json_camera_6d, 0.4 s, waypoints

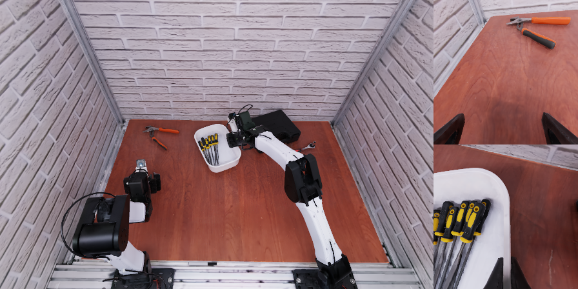R 69 -22 1066, -34 6 94, 92 -21 34, 5. L -312 137 953, -30 -35 89, 95 -6 30, 85. Camera 886, 1 -63 -78
{"right": {"position": [0.069, -0.022, 1.066], "rotation": [-0.222, -0.975, -0.017, 0.915, -0.214, 0.341], "gripper": 0.005}, "left": {"position": [-0.312, 0.137, 0.953], "rotation": [0.053, -0.935, -0.351, 0.951, -0.060, 0.303], "gripper": 0.085}}

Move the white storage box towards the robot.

{"right": {"position": [0.066, -0.045, 1.046], "rotation": [-0.209, -0.976, -0.067, 0.909, -0.219, 0.355], "gripper": 0.000}, "left": {"position": [-0.312, 0.137, 0.952], "rotation": [0.053, -0.935, -0.351, 0.951, -0.060, 0.303], "gripper": 0.085}}
